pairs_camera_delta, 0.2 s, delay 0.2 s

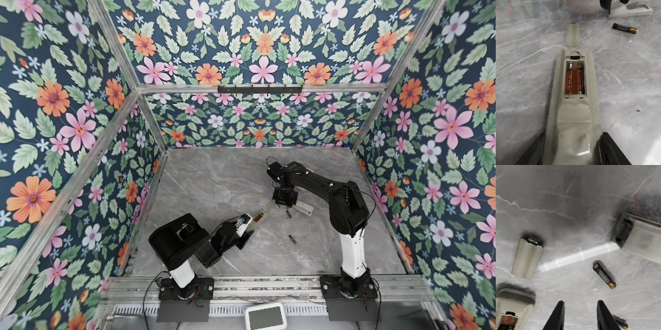R 165 190 935, 4 68 73, 95 20 -24, 31. L -1 288 912, 61 -14 78, 71 54 -45, 49. Camera 901, 0 -64 -77

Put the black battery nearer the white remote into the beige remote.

R: position x=+17 y=+2 z=-24 rotation rx=+3.4 ry=-17.0 rz=-16.6 grip=-1 | L: position x=+0 y=+0 z=+0 grip=-43
